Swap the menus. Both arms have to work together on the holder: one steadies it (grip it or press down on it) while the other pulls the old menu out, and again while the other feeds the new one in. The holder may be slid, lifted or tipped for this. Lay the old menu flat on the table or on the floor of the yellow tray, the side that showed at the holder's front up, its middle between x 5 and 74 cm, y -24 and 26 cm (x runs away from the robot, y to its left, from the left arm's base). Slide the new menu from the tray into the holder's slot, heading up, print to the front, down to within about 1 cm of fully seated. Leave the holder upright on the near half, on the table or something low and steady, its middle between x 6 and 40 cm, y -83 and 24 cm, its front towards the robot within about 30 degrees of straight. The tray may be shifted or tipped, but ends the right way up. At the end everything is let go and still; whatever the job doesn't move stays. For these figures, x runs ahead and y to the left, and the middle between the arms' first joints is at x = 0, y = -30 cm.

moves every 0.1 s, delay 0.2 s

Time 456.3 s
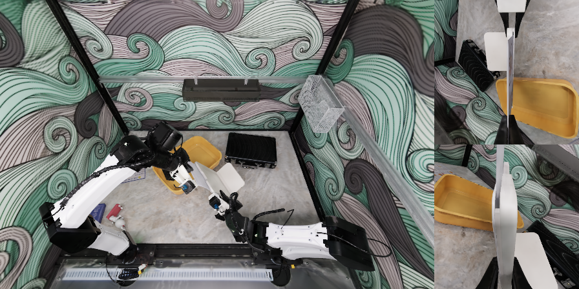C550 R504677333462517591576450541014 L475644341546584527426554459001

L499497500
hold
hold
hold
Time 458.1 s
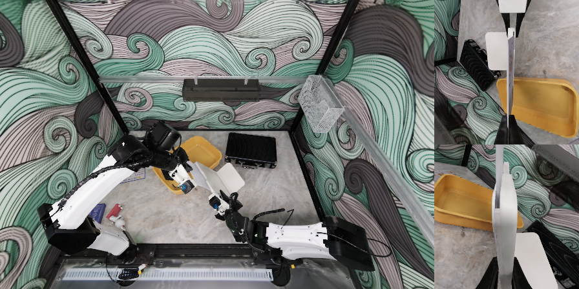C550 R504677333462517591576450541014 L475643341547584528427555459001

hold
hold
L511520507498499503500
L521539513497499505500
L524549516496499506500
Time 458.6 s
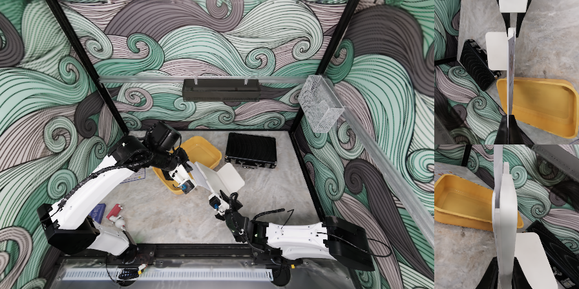C550 R504677333462517591576450541014 L475644341547584528427555459001

L524551517497499505500
L517533515
L511517511
L507507508
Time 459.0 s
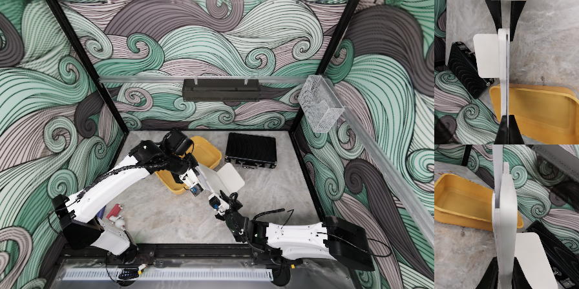C550 R504678333462517591576449541014 L481659344543587524424549457001

L505506507
L504505506
L504505506
L504505506
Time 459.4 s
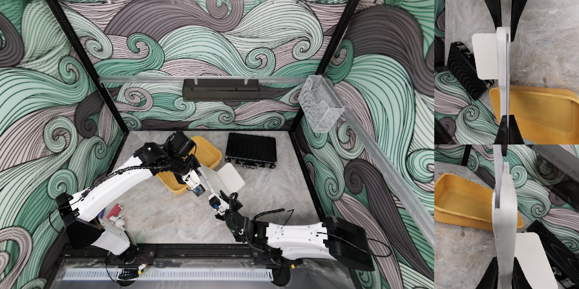C550 R504678333462517591576450541014 L482659345543587525424550458001

L503505506
L503504505
L502502503
hold
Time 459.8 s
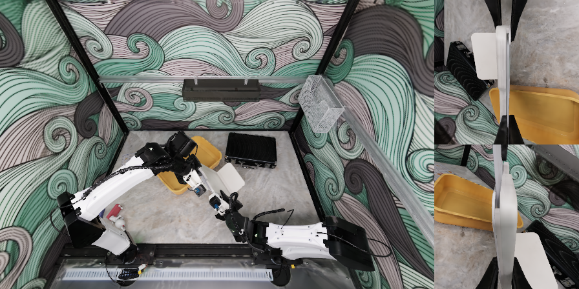C550 R504677333462517591576450541014 L483660345542587525424549458001

hold
hold
L501499501500499499516
L501499501500499499516
L500500500500500500512
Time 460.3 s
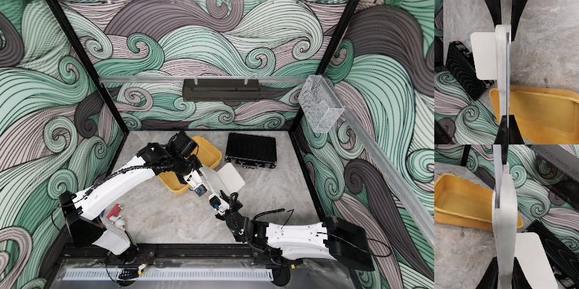C550 R504677333462517591577450541014 L483660346543587525425549457004

L497501497500502502500
R499502499 L496502496500503502500
R499502500 L496502496500503502500
R499502500 L494497495500503502500
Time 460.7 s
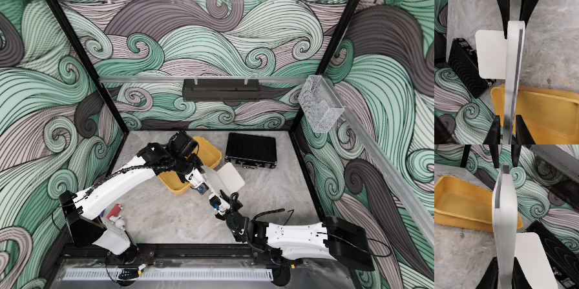C550 R504677333462516591577451541014 L484660347544586527427551455015

L492493493499502502500
L486480490
L482467488
R499501499498497500490 L479455487
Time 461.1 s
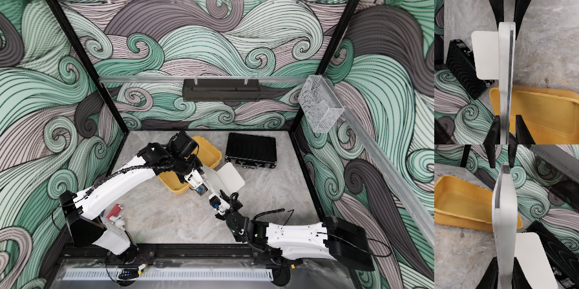C550 R504677333462516591577450541014 L483661346542587525425549456015

R499501498496494501490 L476453484
R499499497492489504490 L477460483
R499499496488485506490 L479468483
R497501493484479508490 L485480485
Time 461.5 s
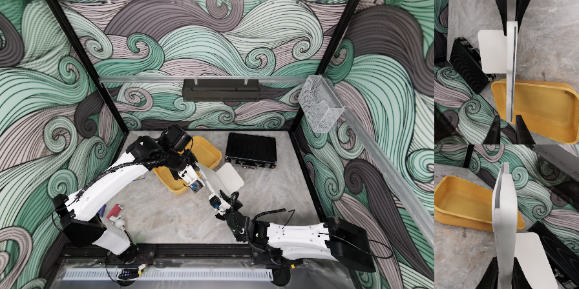C550 R504676333458518589576452545014 L478648344542587527425550456015

R493503489481474508490 L490487488
R490504485479470509490 L494490490
R486502482478468510490 L496489493500502498500
R483497479478466512490 L497488494501502497500
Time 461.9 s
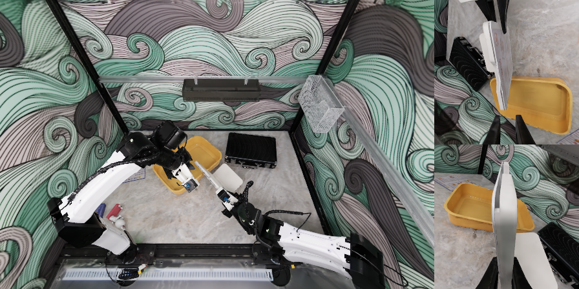C550 R506675334446524581572465559014 L475646342540588525424547455015

R482489477479465514490 L498487494501502497500
R481482475480464516490 L498489495501501497500
R480478474481464518490 L498492496
R477482473480462519490 L499497498
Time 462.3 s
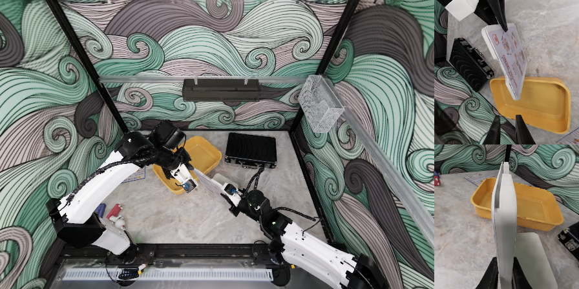C550 R507680334428536560559486579014 L474645341541588525424548456015

R477487471480461520490
R476494472481462520490
R476495473484464521490 L501502501
R479501475488469518490 L501502501
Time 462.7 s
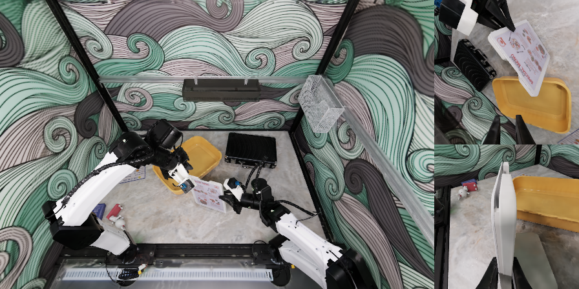C550 R504683331410535527534516593014 L474643340543587525425550457015

R484507477491475516490 L501502501
R491508480495482512490 L501502501
R496509482497487509490 L501502501
R499507484497491506490 L501502501
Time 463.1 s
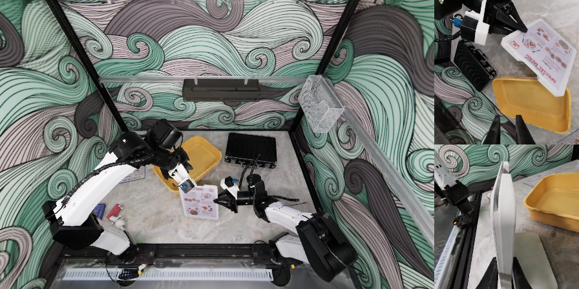C550 R498687329404526506514529595014 L474643340543587525425550457015

R500506486496492504490 L501502501
R501504486495493502490 L500502501
R501504487495494501490
R502503487494494501490 L501502501
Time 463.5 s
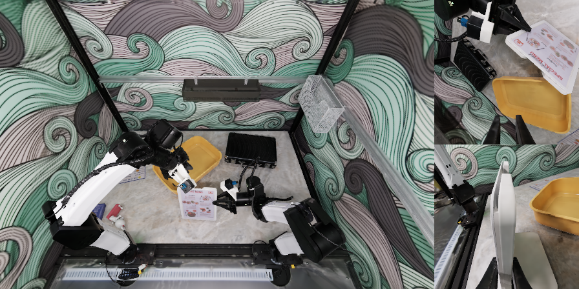C550 R497689329402521502507527596014 L474643340543587525425550457015

R502503487494494501490
R502503486494494501490
R502503487494494501490
R502503488495495501490
R501503491495496501490
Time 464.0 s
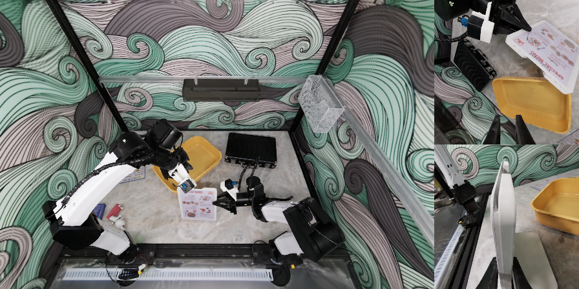C550 R497689328402520501506528596014 L474643340543587525425550457015

R501502494497497500490
R500502497
R501502498
R500502500
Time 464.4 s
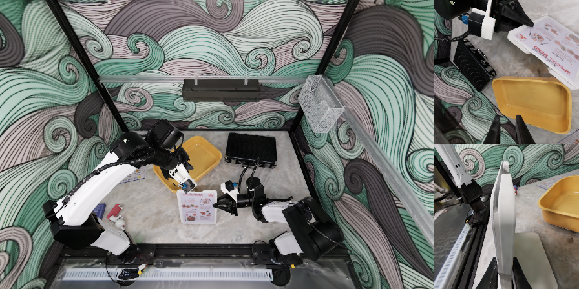C550 R497689326402519496502530595014 L474643341543587525425550457015

R500502500
R500502500
R500502500
R500502500
hold
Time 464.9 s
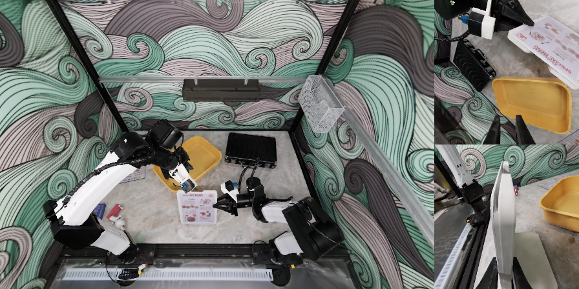C550 R497689325402519495501530595014 L474643341543587525425550457015

hold
hold
hold
R500502501498501499533
R500502501498501499533
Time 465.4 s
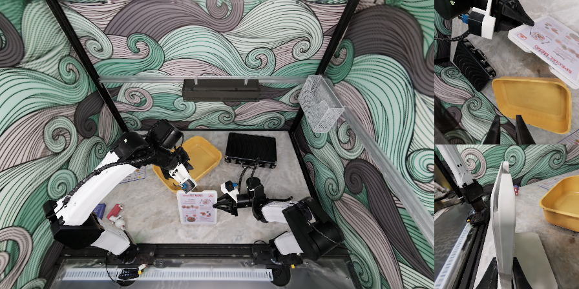C550 R497689325402519495501530595014 L474643341543587525425550457015

R500501501499501500525
hold
R500499502
hold
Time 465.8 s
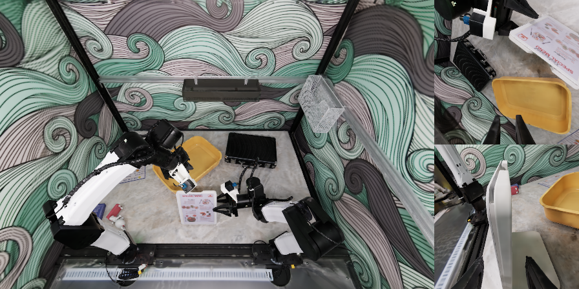C550 R498690325402520495502533594046 L474643341543587525425550457015

hold
hold
R505500501
R509501501
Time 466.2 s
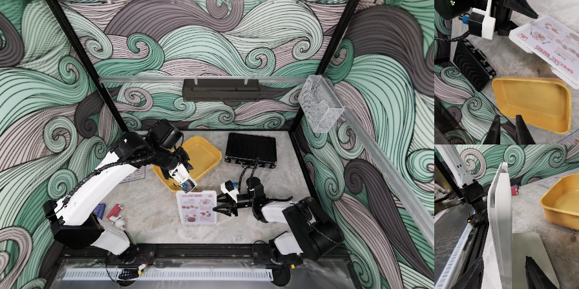C550 R497689325402519495501531595046 L474643341542587525425550457015

R518500500
R524498498
R526497495
R524498493498497499500
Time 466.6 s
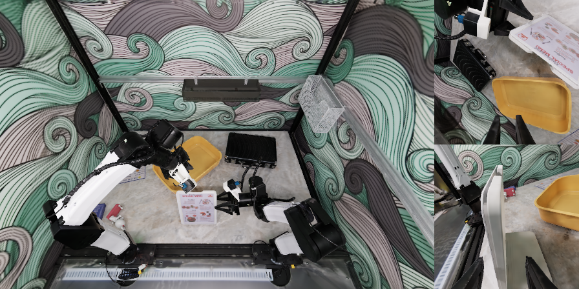C550 R501689327402519498504531595046 L474643341542587525425549457015

R517499492498496499500
R513499491497496500500
R507501490497495500500
R504500491497496500500
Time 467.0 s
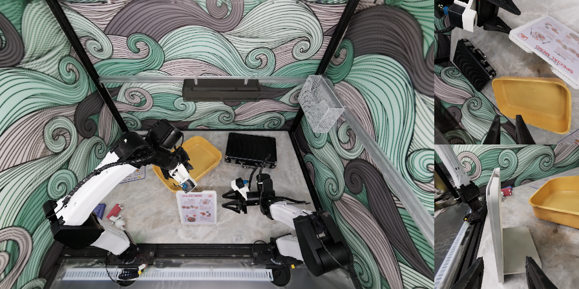C550 R508688328402519500506530595046 L474643341542587525425549457015

R501498493499497501500
R501497495
R501497496
R501497496
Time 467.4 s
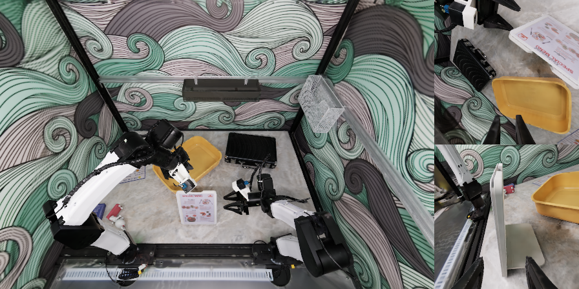C550 R509688327402520498504531595046 L474643341542587525425549457015

R501497497
R500498498
hold
hold
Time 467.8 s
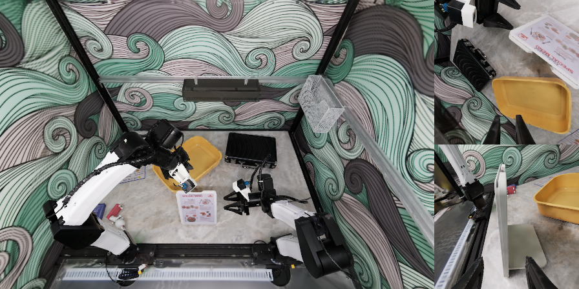C550 R509688326402519496503531595046 L474643341542587525425549457015

hold
hold
hold
hold
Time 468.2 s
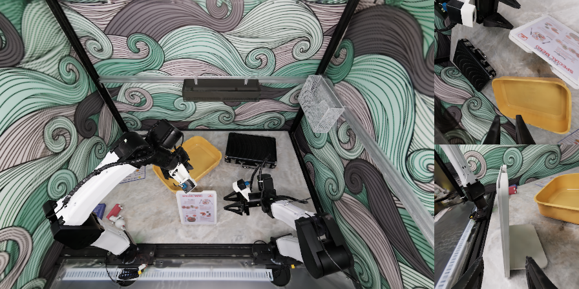C550 R509688326402519496502531595046 L474643341542587525425549457015

hold
hold
hold
hold
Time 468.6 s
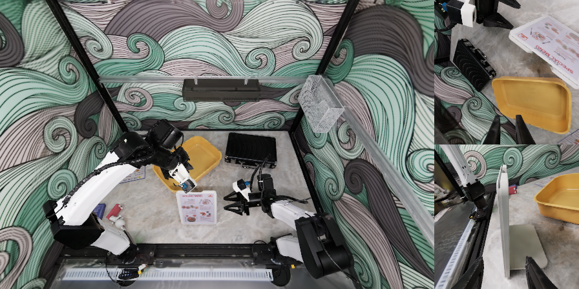C550 R509688326402519496502531595046 L474643341542587525425549457015

hold
hold
hold
hold
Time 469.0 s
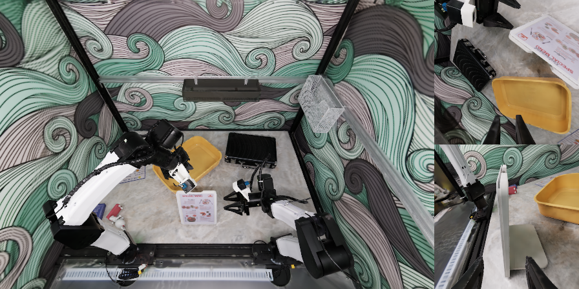C550 R509688326402519496502532595046 L474643341542587525425549457015

done
